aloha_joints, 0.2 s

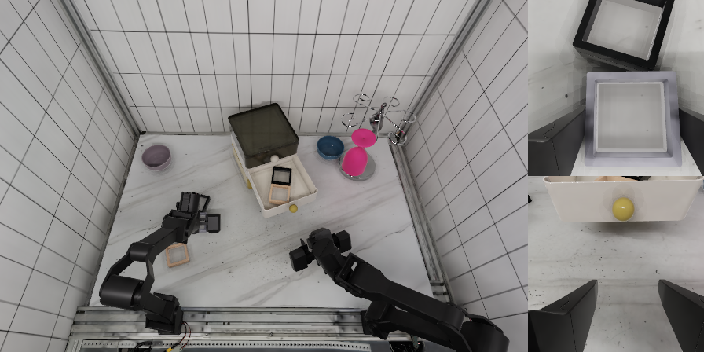R joints 54 56 25 -10 25 21, 225 -118 118, 74 30 -60, 37 -93 -1, 50. L joints -9 89 38 -11 -6 -10, 324 267 19, 47 3 -88, 4 -100 -2, 67. Camera -102 30 992, 54 0 -84, 0 -100 0
[-0.166, 1.547, 0.657, -0.196, -0.110, -0.173, 0.78, 0.934, 0.972, 0.440, -0.183, 0.429, 0.365, 0.58]

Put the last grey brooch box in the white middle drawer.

[-0.169, 1.481, 0.714, -0.320, -0.112, -0.176, 0.72, 0.934, 0.972, 0.440, -0.183, 0.429, 0.365, 0.58]
